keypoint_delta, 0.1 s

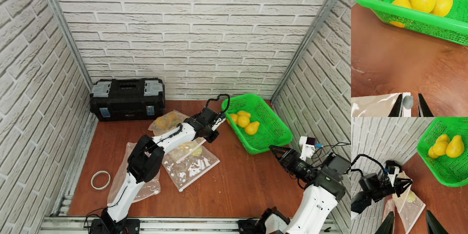R 391 639 351, -43 33 84, 61 80 0, 44. L 198 790 533, 50 77 40, 61 1 -79, 19. Camera 895, 1 78 63, 100 -1 0

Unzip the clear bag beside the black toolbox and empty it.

R500500500497496500502503500 L500519501497504498497504498
